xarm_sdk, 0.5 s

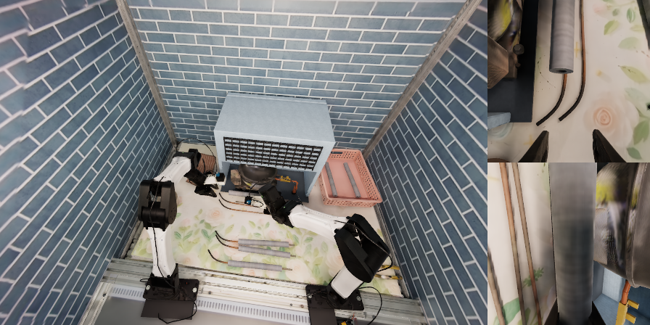R 369 -68 104, 71 9 -70, 70 -6 71, 20. L 386 184 106, -8 -58 -81, -100 9 3, 40. Camera -92 29 906, 64 3 -77, 4 -100 0
right.set_servo_cartesian([368.5, -68.4, 103.5, 134.4, -6.2, 91.0])
right.set_gripper_position(185)
left.set_servo_cartesian([385.6, 183.9, 106.0, 177.7, -35.9, -94.0])
left.set_gripper_position(373)

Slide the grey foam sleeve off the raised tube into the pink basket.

right.set_servo_cartesian([346.4, -133.3, 130.3, 132.8, -6.7, 92.7])
right.set_gripper_position(128)
left.set_servo_cartesian([363.6, 187.8, 116.7, 178.7, -35.9, -95.0])
